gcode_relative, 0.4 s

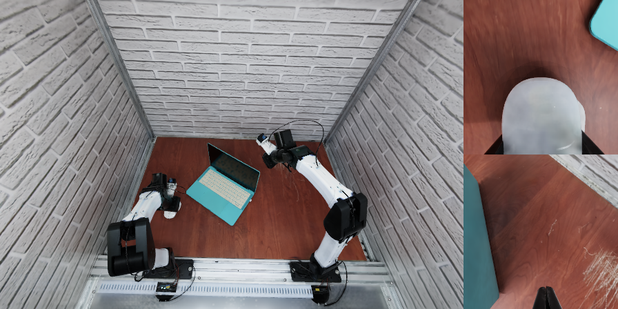R 446 -104 207, 52 34 -78, 65 -75 11, 0. L 259 342 39, 22 -2 -97, -8 -100 1, 58. Camera -99 65 918, 62 -1 -79, 2 -100 3

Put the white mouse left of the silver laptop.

T1 G91 G1 X4.3 Y26.9 Z14.1 A-1.7 B5.2 C6.9 S0.0
T2 G91 G1 X-0.5 Y-2.2 Z-12.9 A0.0 B0.5 C-0.1 S51.3
